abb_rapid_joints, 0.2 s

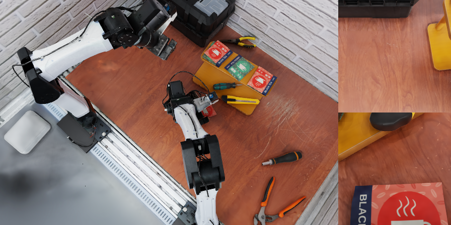R joints 54 127 86 -40 40 75, 348 -17 19, 58 -28 -76, -43 -90 0, 89. L joints -19 85 90 -60 -12 -16, 366 214 267, 59 1 -81, 1 -100 -1, 88. Camera 32 -116 957, 22 20 -96, 66 -75 0
T_ROB_R: MoveAbsJ [53.6,126.8,86.5,-39.8,39.7,74.8], vmax, fine, tool0;
T_ROB_R: g_MoveTo 88.6;
T_ROB_L: MoveAbsJ [-19.1,84.8,89.5,-59.7,-11.8,-15.7], vmax, fine, tool0;
T_ROB_L: g_MoveTo 87.7;

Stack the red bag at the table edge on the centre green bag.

T_ROB_R: MoveAbsJ [53.5,127.4,85.4,-38.5,39.1,74.3], vmax, fine, tool0;
T_ROB_R: g_MoveTo 88.8;
T_ROB_L: g_MoveTo 88.8;
